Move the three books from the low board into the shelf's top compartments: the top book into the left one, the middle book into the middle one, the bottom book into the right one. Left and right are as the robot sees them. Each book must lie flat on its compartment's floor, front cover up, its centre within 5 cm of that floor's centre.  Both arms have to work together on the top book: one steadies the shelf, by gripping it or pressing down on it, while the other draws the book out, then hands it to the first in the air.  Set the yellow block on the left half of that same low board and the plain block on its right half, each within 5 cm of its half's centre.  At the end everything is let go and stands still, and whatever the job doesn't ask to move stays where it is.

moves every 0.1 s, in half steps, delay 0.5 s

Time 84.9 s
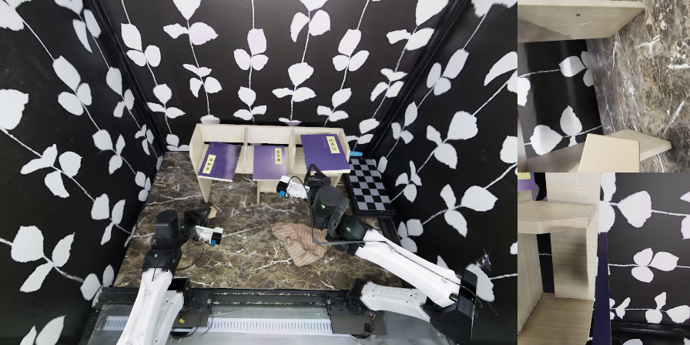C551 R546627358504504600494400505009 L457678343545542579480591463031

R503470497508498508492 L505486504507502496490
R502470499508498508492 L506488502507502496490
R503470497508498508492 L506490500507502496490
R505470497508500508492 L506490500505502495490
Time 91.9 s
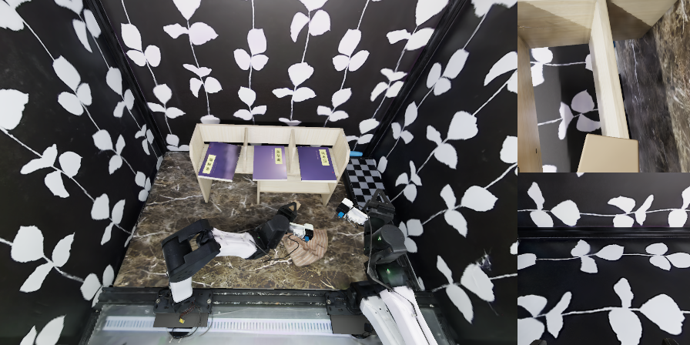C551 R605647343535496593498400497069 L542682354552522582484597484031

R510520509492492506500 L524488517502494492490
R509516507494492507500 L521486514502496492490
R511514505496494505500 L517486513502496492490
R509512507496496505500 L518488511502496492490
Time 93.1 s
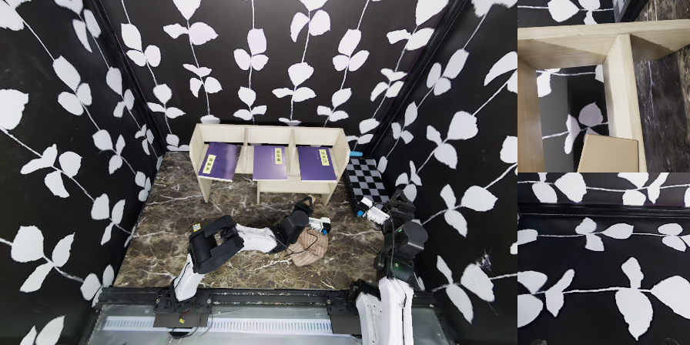C551 R618648343536500593499400501069 L555682360550518584488598486031

R498508501 L503488503502496494490
R498508501 L505490504502496494490
R499508502 L505488504502496492490
R498508501 L505488504502496492490
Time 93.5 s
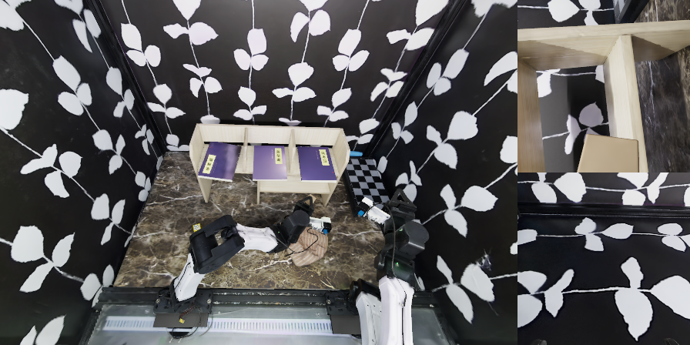C551 R617647344536500593498400501069 L555682360550519585487598486031

R498508501 L503488503502496492490
R499508502 L503486505502496492490
R499508502 L503486505502496492490
R499508502 L503486503502496492490
R499508502 L503486503502496492490
R499508502 L503486503502496492490
R499508502 L503486503502496492490
R499508502 L503486503502496492490
R500508500 L503486503502498492490
R500506500 L503488503502498494490
R500506500 L504490501
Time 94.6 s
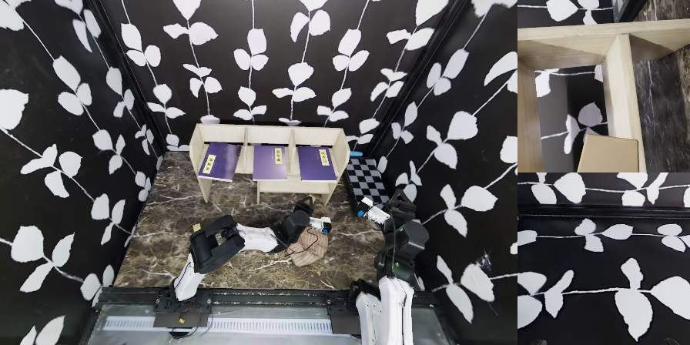C551 R617647344535500594499400500069 L555682360550519585487598486031

R500508500 L504490501
R500508500 L502492499
R500508500 L502496499
R500508500 L502496499
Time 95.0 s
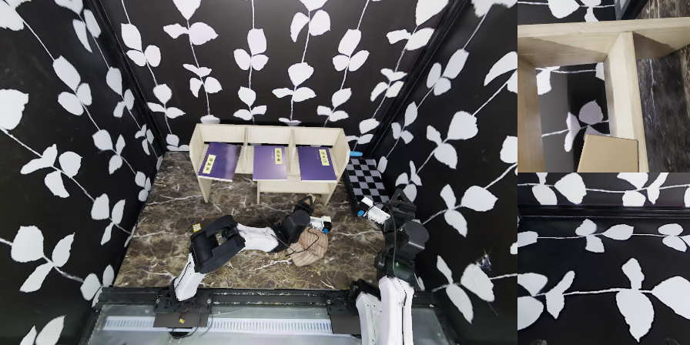C551 R617647344535500594500400500069 L555682361549518585488598486030

R500508500 L502496499
R500508500 L507496527502502499490
R500506500 L514496554502504499490
R500506500 L521494572
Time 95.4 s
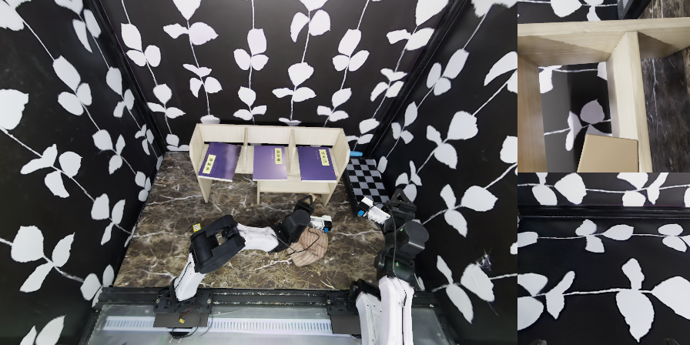C551 R617647344535500594500400500069 L555681361548518586489598486030

R500506500 L517496581
R500506500 L517502573499506504490
R500506500 L520508562496506507490
R500506500 L523514552491508510490
R500506500 L522520550489506509490
R500506500 L517526544485506510490
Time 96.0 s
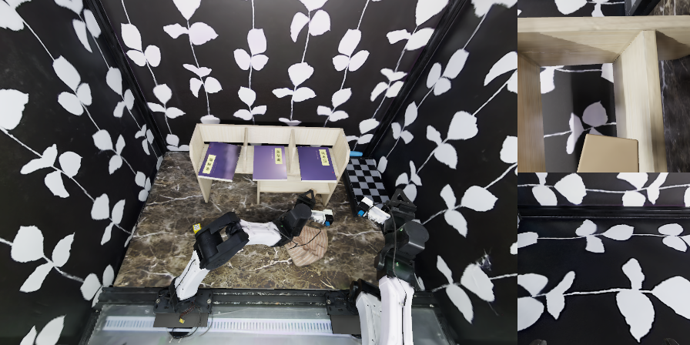C551 R617647344535500594500400500069 L557680371548515587493599487030

R500506500 L514532539482506512490
R500506500 L508540525479506515490
R500506500 L505544512479506515490
R500504500 L501550502477504516490
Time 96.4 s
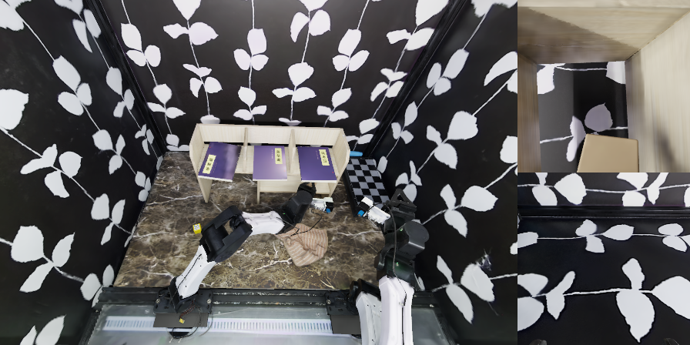C551 R617647344535500594500400500069 L560678381548516586493599486030

L500552500477504516490
L500546500480504513490
L498538499483504510490
L496528499488502507514
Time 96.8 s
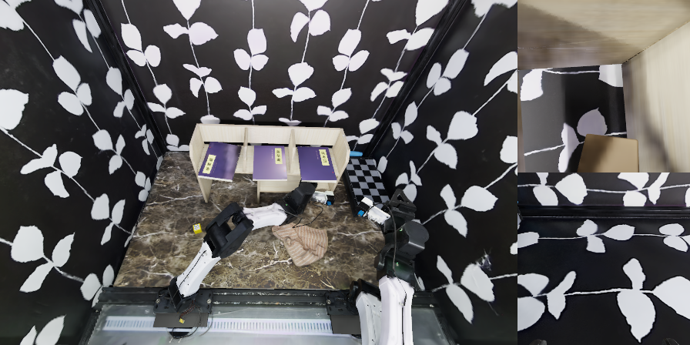C551 R617648344535501594500400501069 L562680387547523585489597479030

L496520499492502506509
L485508473492502506514
L475498447492502508500
L469498433491502510500
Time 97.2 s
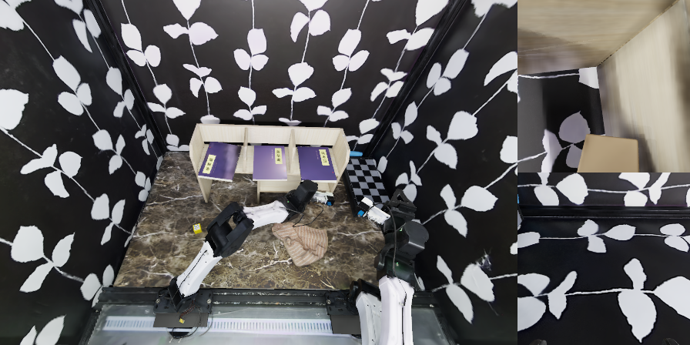C551 R617648344535501594501400501069 L562685386546533582483594472030

L462492419492502508500
L462484411495502503500
L459478414
L450478420495502495506
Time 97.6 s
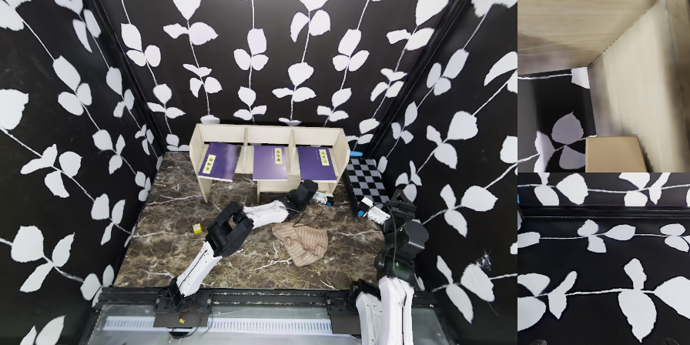C551 R617648344535501594501400501069 L561685385546534582483594470044

L443470428495502488506
L437468435494502486500
L431470448488500482529
L428476459484500483529
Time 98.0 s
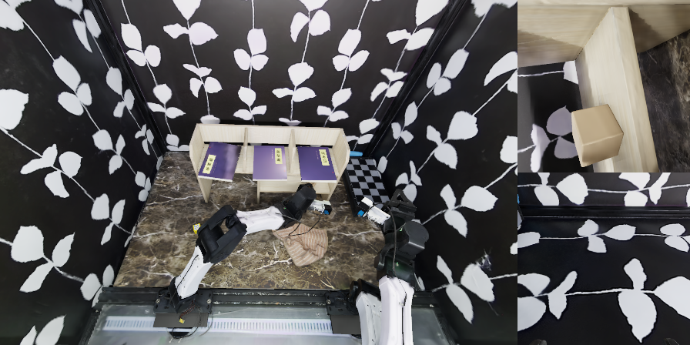C551 R617648344535501594501400501069 L556686372545540580478592466044

L420488466480500484516
L435494472481502486500
L426500473477502487500
L424504469473504486500
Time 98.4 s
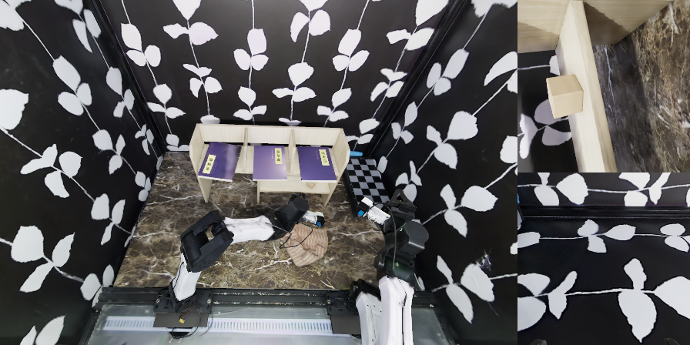C551 R617648344535501594501400501069 L546686362546543578480590462062

L412506459471504486500
L429502464475504487500
L432504462473504486500
L428510461471506486500
